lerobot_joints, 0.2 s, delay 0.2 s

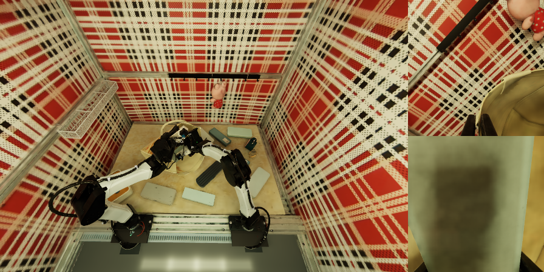R joints 37 122 91 -14 -14 -99, 431 68 101, 40 60 -69, 46 53 72, 66. L joints -41 83 53 36 -33 49, 396 85 338, 99 -15 8, -5 -70 -71, 5. Camera -121 -65 895, 64 0 -77, 1 -100 1
{"right_j1.pos": 37.2, "right_j2.pos": 122.1, "right_j3.pos": 90.6, "right_j4.pos": -13.6, "right_j5.pos": -14.2, "right_j6.pos": -99.2, "right_grip.pos": 74, "left_j1.pos": -40.6, "left_j2.pos": 82.7, "left_j3.pos": 52.8, "left_j4.pos": 36.0, "left_j5.pos": -33.1, "left_j6.pos": 48.8, "left_grip.pos": 5}

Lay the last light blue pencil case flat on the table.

{"right_j1.pos": 31.7, "right_j2.pos": 104.2, "right_j3.pos": 85.2, "right_j4.pos": -29.8, "right_j5.pos": -23.7, "right_j6.pos": -103.0, "right_grip.pos": 30, "left_j1.pos": -40.9, "left_j2.pos": 82.9, "left_j3.pos": 52.7, "left_j4.pos": 34.5, "left_j5.pos": -32.5, "left_j6.pos": 47.6, "left_grip.pos": 0}
